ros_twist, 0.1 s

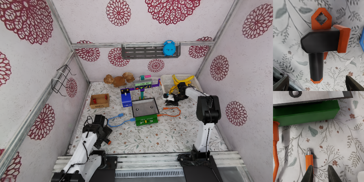R 417 -197 62, 10 61 -79, 99 -6 8, 23. L 139 299 65, 13 1 -99, 81 -57 10, 91. Camera -121 67 881, 64 -1 -77, -3 -100 -2

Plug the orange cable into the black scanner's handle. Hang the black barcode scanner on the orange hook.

right_twist: {linear: {x: 0.001, y: -0.004, z: -0.001}, angular: {x: -0.02, y: -0.03, z: 0.00}}
right_gripper: {position: 0.023}
left_twist: {linear: {x: 0.000, y: 0.000, z: 0.000}, angular: {x: 0.00, y: 0.00, z: 0.00}}
left_gripper: {position: 0.091}
